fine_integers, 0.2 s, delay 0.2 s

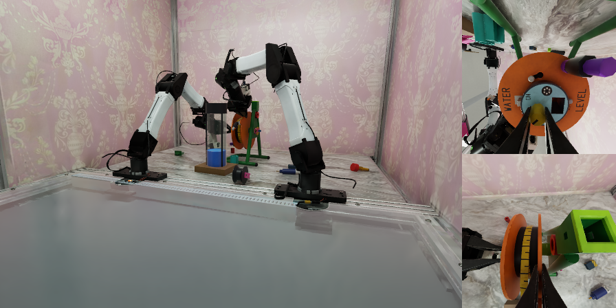R 359 9 218, 71 -11 -70, -11 -99 4, 5. L 396 90 143, -12 -97 -19, 99 -11 -9, 20. Camera -796 -343 273, 92 33 -19, 34 -94 0
35932,885,21817,28189,-1337,11856,495,39622,9030,14348,14085,13572,-12497,1958

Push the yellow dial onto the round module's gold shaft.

35871,1851,22012,28568,-1371,12156,0,39451,7998,14470,14170,13873,-12667,0
